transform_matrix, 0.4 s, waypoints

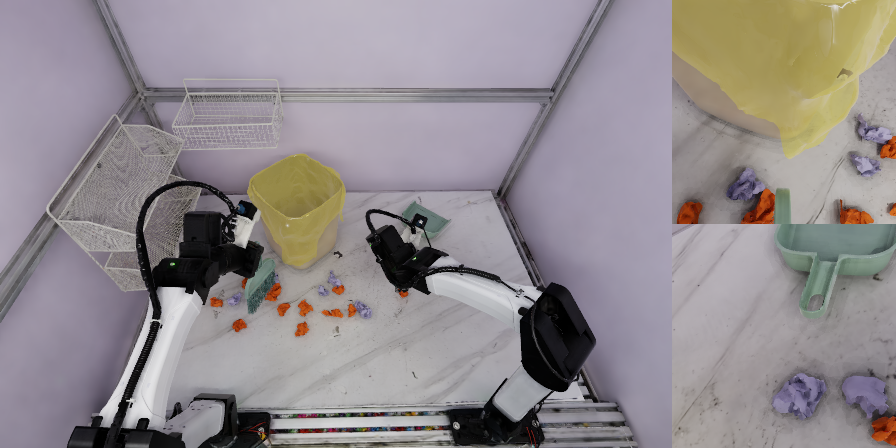R 386 -119 156, 75 -20 -63, -40 -90 -19, 47. L 321 234 255, 65 -36 -67, -43 -90 6, 8. Camera -128 71 893, 63 -2 -77, -2 -100 1
right matrix: 0.528 -0.401 0.748 0.386 -0.397 -0.896 -0.200 -0.119 0.751 -0.191 -0.632 0.156; gripper: 0.047
left matrix: 0.621 -0.434 0.653 0.321 -0.253 -0.899 -0.357 0.234 0.742 0.057 -0.668 0.255; gripper: 0.008

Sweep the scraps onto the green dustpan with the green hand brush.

right matrix: 0.526 -0.521 0.672 0.426 -0.391 -0.850 -0.353 -0.143 0.756 -0.077 -0.651 0.128; gripper: 0.052
left matrix: 0.501 -0.321 0.804 0.365 -0.264 -0.941 -0.211 0.279 0.824 -0.107 -0.556 0.263; gripper: 0.000
